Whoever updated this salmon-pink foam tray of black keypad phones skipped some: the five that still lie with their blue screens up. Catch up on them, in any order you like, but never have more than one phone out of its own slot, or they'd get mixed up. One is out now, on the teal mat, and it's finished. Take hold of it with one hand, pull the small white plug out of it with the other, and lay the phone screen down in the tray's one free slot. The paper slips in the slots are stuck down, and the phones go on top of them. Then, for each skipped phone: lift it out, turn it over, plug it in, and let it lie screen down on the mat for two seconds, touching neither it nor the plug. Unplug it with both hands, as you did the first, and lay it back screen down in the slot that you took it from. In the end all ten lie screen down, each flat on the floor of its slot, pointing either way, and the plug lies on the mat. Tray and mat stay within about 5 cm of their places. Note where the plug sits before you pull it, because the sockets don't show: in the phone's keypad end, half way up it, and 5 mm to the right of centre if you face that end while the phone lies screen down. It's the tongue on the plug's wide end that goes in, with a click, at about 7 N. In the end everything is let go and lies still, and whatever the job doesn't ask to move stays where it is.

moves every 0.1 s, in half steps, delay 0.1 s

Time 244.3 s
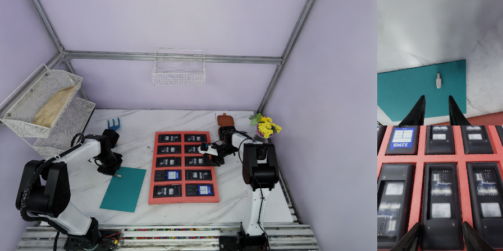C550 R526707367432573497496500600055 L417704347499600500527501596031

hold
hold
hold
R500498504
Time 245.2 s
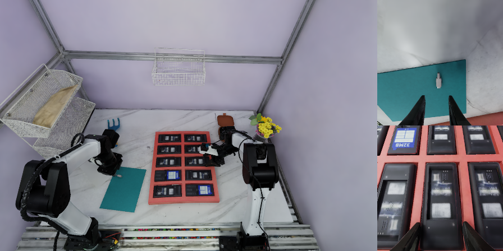C550 R526707367432573496495501600055 L417704347499600500527501596031

R499498503502502499511
hold
hold
hold
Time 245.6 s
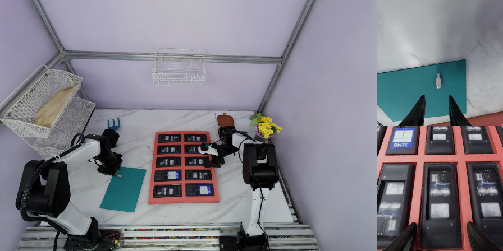C550 R526707367432573497496500600066 L417704347499600500527501596031

hold
hold
R500488496
R501478497
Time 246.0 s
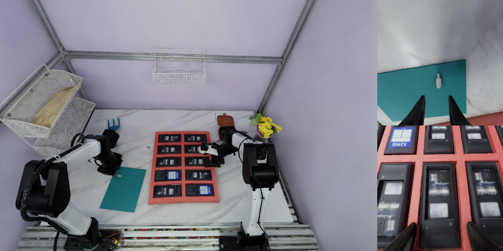C550 R526707368432574498497500600066 L417704347499600500527501596031

R501464497
R499452496
R497448486502498499500
R493448475503498497500
